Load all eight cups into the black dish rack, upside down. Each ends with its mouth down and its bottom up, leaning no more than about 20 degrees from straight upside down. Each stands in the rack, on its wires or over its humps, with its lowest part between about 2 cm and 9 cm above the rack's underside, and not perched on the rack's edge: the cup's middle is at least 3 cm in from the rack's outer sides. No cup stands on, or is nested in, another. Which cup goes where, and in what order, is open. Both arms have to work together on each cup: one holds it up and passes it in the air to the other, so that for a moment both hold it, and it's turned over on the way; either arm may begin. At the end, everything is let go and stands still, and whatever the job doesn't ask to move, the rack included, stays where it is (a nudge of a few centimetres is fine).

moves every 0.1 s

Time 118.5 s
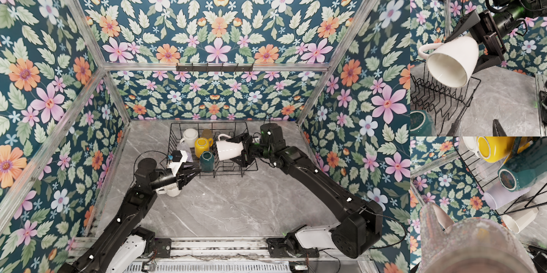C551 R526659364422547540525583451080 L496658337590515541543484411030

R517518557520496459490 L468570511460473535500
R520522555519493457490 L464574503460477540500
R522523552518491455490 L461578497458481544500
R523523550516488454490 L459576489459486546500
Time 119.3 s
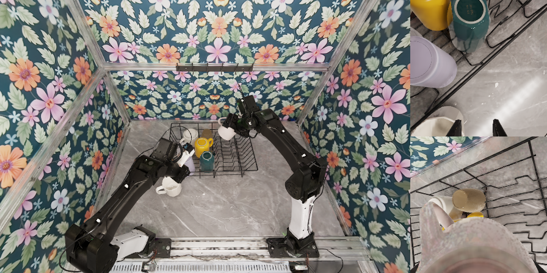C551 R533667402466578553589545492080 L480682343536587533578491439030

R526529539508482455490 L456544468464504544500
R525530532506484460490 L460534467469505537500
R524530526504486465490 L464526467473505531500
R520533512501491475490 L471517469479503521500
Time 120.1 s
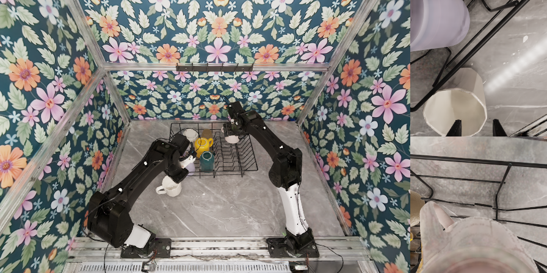C551 R539688413493586550599500514080 L471690339505599510576503435030

R504482505506502501490 L488507478488499507500
R504484502505502501490 L489507480489499507500
R505484500504502501490 L491506483491499505500
R505485500503502501490 L493504487493499504500
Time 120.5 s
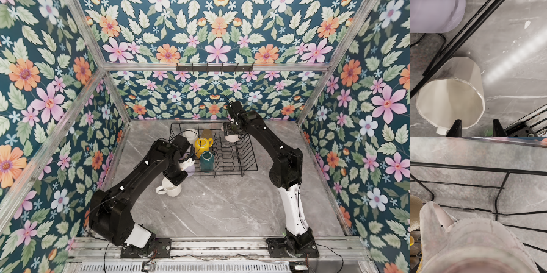C551 R539687414493585553599500514080 L469691336500600503575502434030

R503486500503502501490 L496502491496499502500
R502492500 L497502495497499501500
R500497500 L499502498
hold
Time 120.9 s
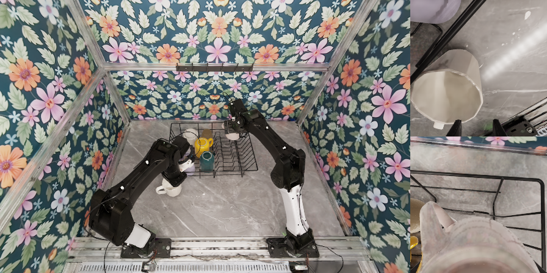C551 R540683414493583555599500513080 L468691334499600500575501434030

R500504500
R500504500
R500504499
R500504499
R500504499
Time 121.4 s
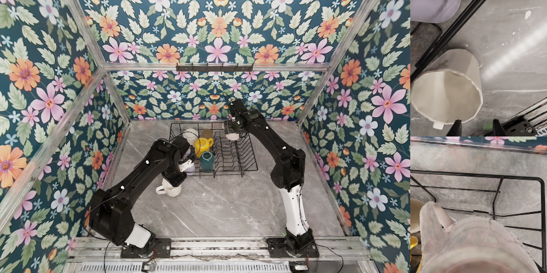C551 R540683413493583555599500512080 L468692334498600500576501435030

R500503500
hold
hold
R502503500501499500490
R505504500502499500490
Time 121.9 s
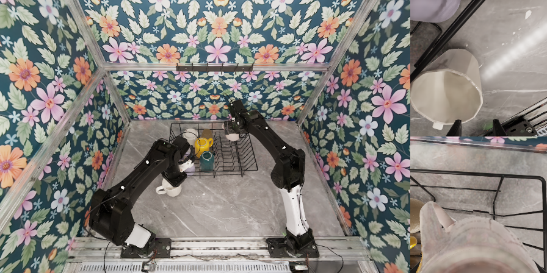C551 R540685413494584554599500512080 L468692334498600500576501435030

R505503500503499500490
R504494502504499500490
R501486505505499501490
R500487505505499501490
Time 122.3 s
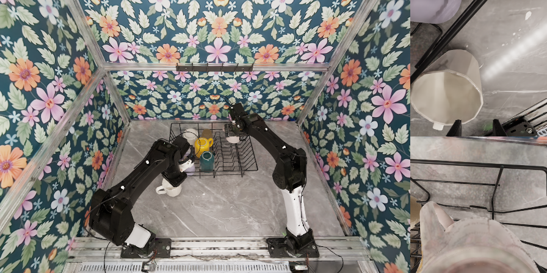C551 R541688413494584554599500512080 L468692334499600500576501435030

R500492503504499500490
R501494502503499500490
R501498501
R501499501
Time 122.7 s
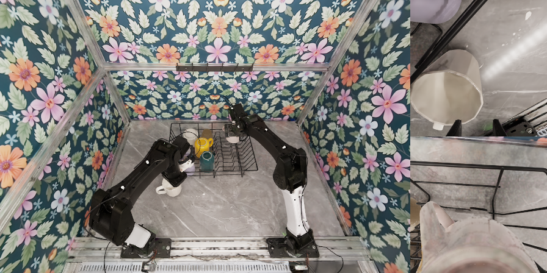C551 R541689413494583555599500512080 L468692334499600500576501435030

R501498501
R501497502503499500490
R501496502503499500490
R501495502503499500490
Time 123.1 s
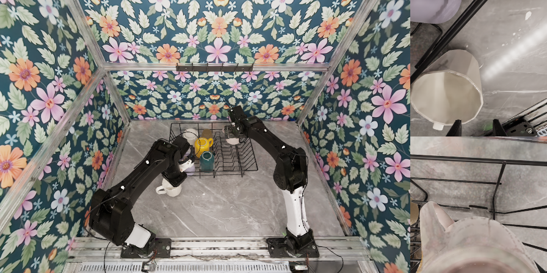C551 R541692413494584555599500512080 L468692334499600500576501435030

R501496502503499500490
R501497502503499500490
R501496502503499500490
R500497503503499500490
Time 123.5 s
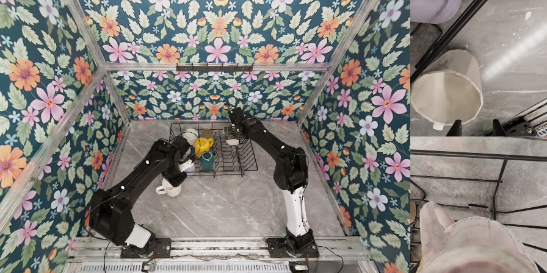C551 R541694412494583555599500512080 L468692334499600500576501435030

R500497503503499500490
R501496503503499500490
R501497502
R501498502
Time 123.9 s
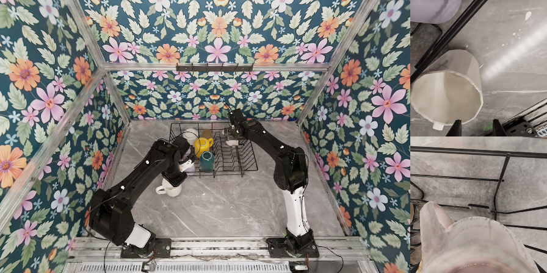C551 R541696413494583555599500512080 L468692334499600500576501435030

R501497502
R501494502
R501491502
R501490503
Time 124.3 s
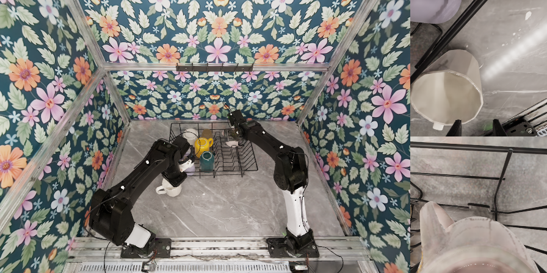C551 R541697413494583555599500512080 L468692334499600500576501435030

R501490502
R501491502
R501492501
R501494501
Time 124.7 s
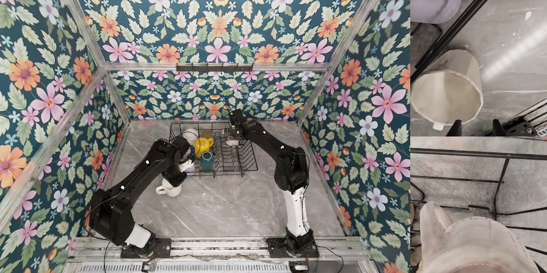C551 R541695413493582557599500512080 L468692334499600500576501435030

R501497501
hold
R500502500
R500502500
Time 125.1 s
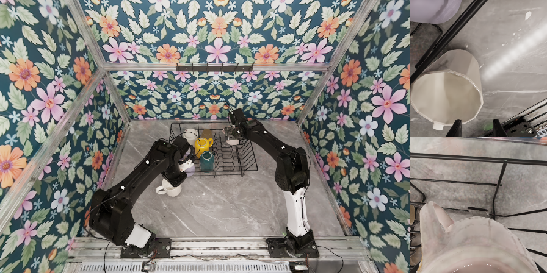C551 R541694413493582557599499512080 L468692334499600500576501435030

R499502500
R499502500
R499502500
R499502500
R499502500
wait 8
R500508500 L501510497500501500500
R500514500 L502520495501502500500
R500520500 L501528497
R500525499 L502527503503501499500
